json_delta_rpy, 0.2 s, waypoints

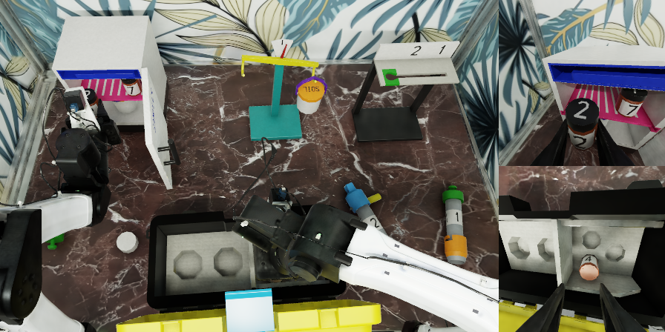R 155 -50 150, 12 16 -98, 8 -99 -15, 48. L 486 331 167, 97 22 -11, 22 -98 -3, 37. Camera -3 -2 843, 45 0 -89, -1 -100 0

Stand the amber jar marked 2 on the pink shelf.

{"right": {"position": {"x": -0.2, "y": -6.4, "z": -4.0}, "rotation": {"roll": -1.0, "pitch": -1.4, "yaw": -1.5}}, "left": {"position": {"x": 0.2, "y": 0.0, "z": 0.3}, "grip": 0.28}}
